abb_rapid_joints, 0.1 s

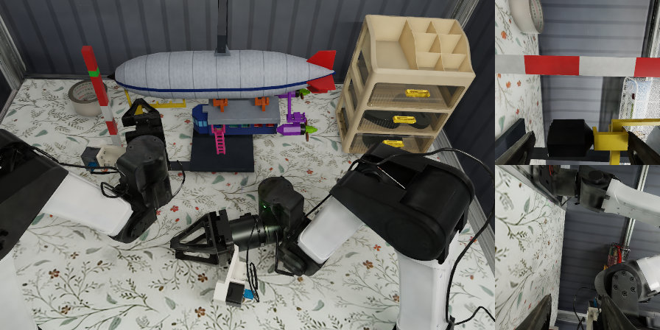R joints 46 113 33 71 -55 -104, 170 75 106, -20 98 -8, -12 5 99, 45. L joints -36 105 38 65 -49 -92, 418 161 163, 97 23 -3, 2 2 100, 86. Camera -122 2 696, 63 -6 -78, -4 -100 5
T_ROB_R: MoveAbsJ [45.9,112.8,33.0,71.5,-54.9,-103.5], vmax, fine, tool0;
T_ROB_R: g_MoveTo 45.2;
T_ROB_L: MoveAbsJ [-35.9,104.7,38.0,65.0,-49.2,-91.9], vmax, fine, tool0;
T_ROB_L: g_MoveTo 86.2;

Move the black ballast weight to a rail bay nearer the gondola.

T_ROB_R: g_MoveTo 44.8;
T_ROB_L: MoveAbsJ [-35.4,103.4,37.0,66.6,-48.6,-90.7], vmax, fine, tool0;
T_ROB_L: g_MoveTo 86.7;
